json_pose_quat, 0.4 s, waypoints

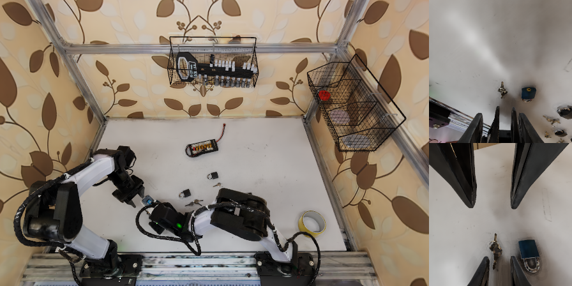R 186 187 35, 50 69 -53, 81 -58 0, 21. L 217 244 76, -17 -19 -97, 81 -59 -2, 36. Camera -156 -61 892, 63 0 -78, -1 -100 -1
{"right": {"position": [0.186, 0.187, 0.035], "rotation": [0.221, -0.777, -0.400, -0.433], "gripper": 0.021}, "left": {"position": [0.217, 0.244, 0.076], "rotation": [0.048, 0.883, 0.452, -0.119], "gripper": 0.036}}

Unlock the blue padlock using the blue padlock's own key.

{"right": {"position": [0.179, 0.192, 0.024], "rotation": [0.185, -0.805, -0.333, -0.455], "gripper": 0.022}, "left": {"position": [0.215, 0.231, 0.081], "rotation": [0.037, 0.922, 0.366, -0.122]}}
